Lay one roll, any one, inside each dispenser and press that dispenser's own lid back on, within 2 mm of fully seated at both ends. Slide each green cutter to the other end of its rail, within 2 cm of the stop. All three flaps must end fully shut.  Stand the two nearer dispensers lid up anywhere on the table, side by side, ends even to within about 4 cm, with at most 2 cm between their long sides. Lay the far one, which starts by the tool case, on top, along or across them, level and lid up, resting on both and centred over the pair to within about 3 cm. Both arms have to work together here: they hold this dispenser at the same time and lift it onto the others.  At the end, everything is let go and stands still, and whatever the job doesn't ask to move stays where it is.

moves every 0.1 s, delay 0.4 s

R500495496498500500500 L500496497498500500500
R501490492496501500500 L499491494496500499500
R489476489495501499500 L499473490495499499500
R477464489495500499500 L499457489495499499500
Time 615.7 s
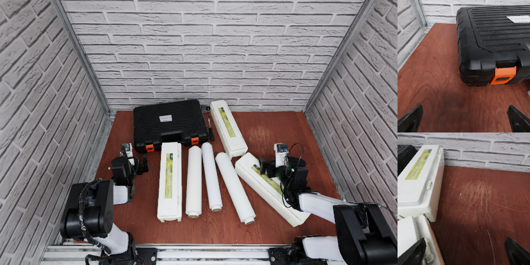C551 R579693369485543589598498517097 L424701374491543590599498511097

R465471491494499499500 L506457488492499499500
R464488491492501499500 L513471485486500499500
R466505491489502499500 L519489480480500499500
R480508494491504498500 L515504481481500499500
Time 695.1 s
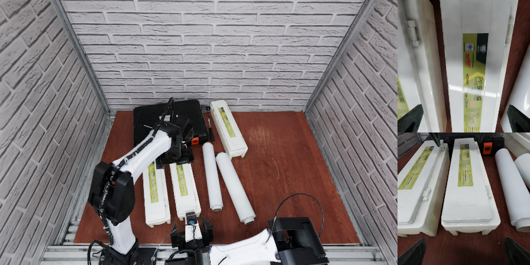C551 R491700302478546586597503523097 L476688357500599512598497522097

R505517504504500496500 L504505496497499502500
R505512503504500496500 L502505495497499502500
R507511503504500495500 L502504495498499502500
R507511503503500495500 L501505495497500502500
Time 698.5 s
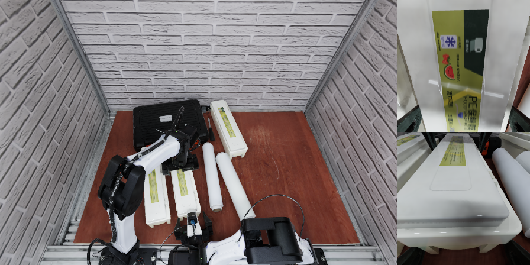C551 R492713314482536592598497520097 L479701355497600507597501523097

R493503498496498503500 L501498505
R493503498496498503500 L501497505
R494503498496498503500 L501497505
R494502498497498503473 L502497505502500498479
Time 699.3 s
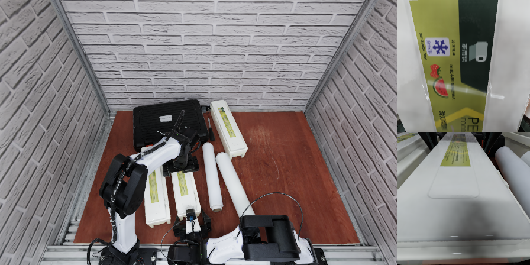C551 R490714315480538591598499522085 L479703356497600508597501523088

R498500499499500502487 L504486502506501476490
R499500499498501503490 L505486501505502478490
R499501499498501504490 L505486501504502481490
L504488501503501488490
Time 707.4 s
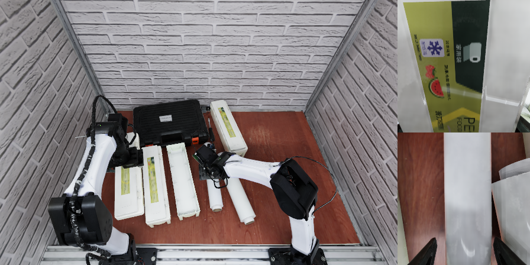C551 R514711360495592539600502510071 L430676346498600509597499523088

R504507495
R505507495498500499468
R505506495498501498468
R502493496499500499483
R502483495500500499485
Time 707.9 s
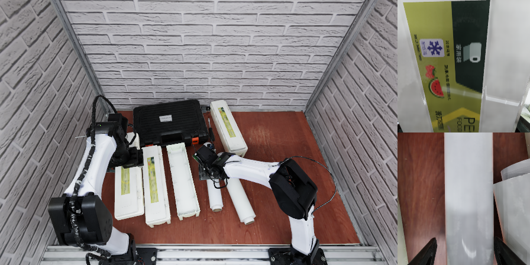C551 R514711360495592539600502510071 L430676346498600509597499523088

R504461495501500499485
R504440496503500499485
R503418497506500500490
R500423501508501503490
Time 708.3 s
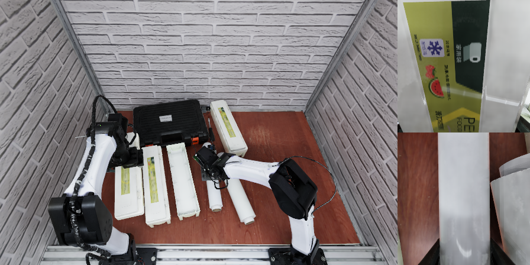C551 R514712359496592539600501509055 L430676346498600509597500523088

R497411505512501505490
R485413504512500506490
R486429503510500505490
R476428500510498506490
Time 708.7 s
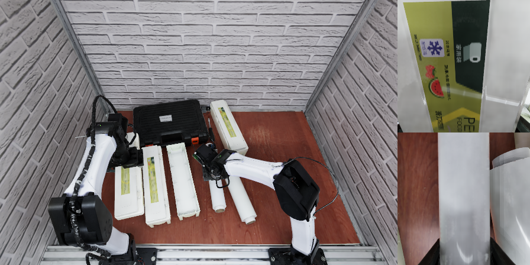C551 R517703357500593536599496510055 L430676346498600509597500523088

R471448497508498505490
R462461496506497504490
R455477496505496504490
R467487496503497502490
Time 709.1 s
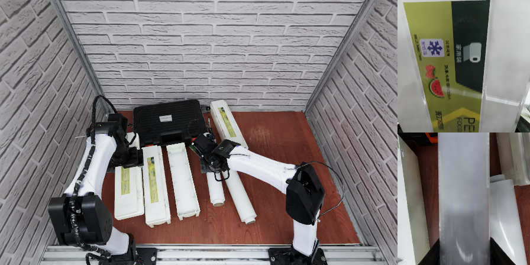C551 R512688357497591540599498512055 L430676346498600509597500523088

R468489496503498502490
R466484498503498504490
R460480500504498506490
R465479499505498507490
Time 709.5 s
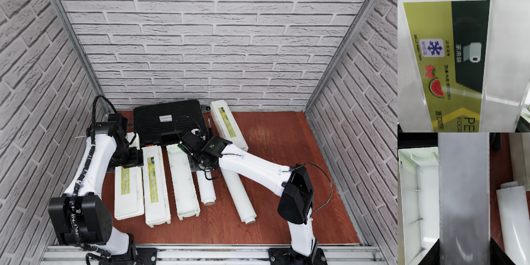C551 R500684355494591541598498518055 L430676346498600509597500523088

R474484498503499506490
R481487499502500505490
R482488501502501505490
R482488501502501506490
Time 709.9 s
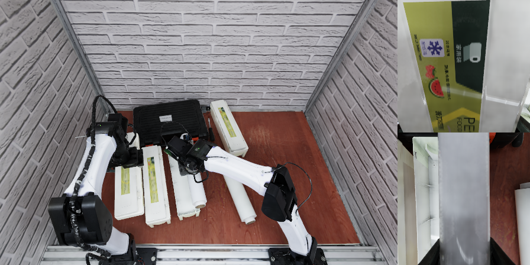C551 R490687353494592540597497522055 L430676346498600509597500523088

R483486499502500506490
R483483499502500507490
R484481500503500507490
R484482500503500507490
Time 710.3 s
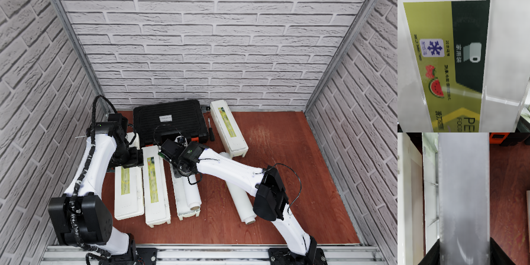C551 R487691353495592538597496522055 L430676346498600509597500523088

R485483500502500507490
R485483500502500507490
R487480500503500507490
R488478500503500507490
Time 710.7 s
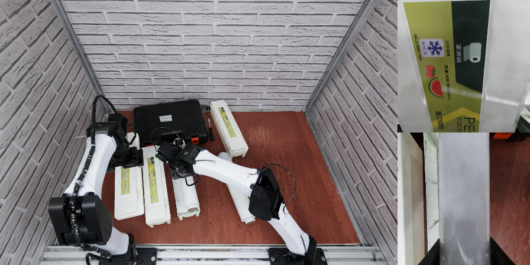C551 R485693352496593537597496523055 L430676346498600509597500523088

R489476500503500507490
R489476501503500508490
R489476501503500507490
R489476501503500507490
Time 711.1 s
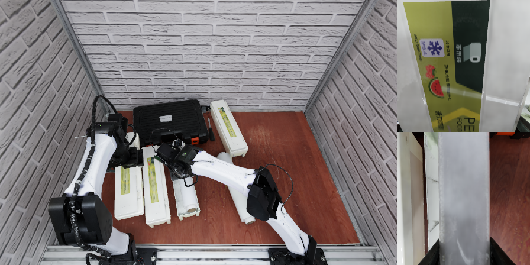C551 R484695352496593536597495523055 L430676346498600509597500523088

R490477501503500507490
R494484500502500505490
R498490499501500503490
R499490501501501503490
R499491501
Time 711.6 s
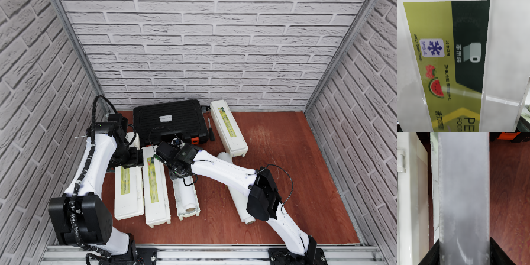C551 R482691353492592538597499523055 L430676346498600509597500523088

R499491501
R499491501
R499491501
R499493501
